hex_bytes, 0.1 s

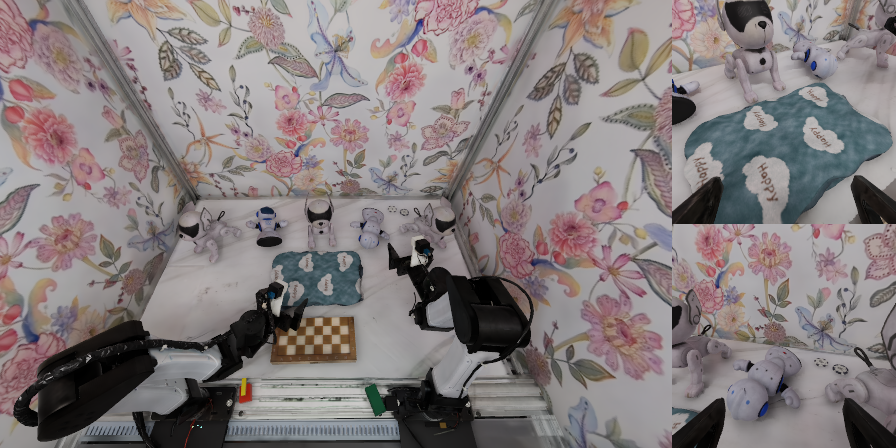R 215 653 459, -26 -3 96, 96 1 26, 89. L -136 701 310, 45 29 84, 88 0 -47, 96. Camera 796, 0 77 64, 100 0 0

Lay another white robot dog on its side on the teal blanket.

7F36DF8468128077EB10A800800800800800800000
